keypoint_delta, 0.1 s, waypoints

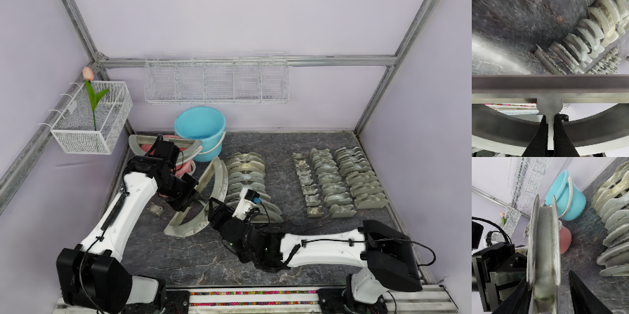R -55 651 353, -48 21 85, 55 83 10, 48. L -111 664 371, 53 84 11, 55 -44 71, 8. Camera 864, 0 77 64, 100 0 0

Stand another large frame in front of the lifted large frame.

R499494501497491500499500501 L500500499495504496503497507
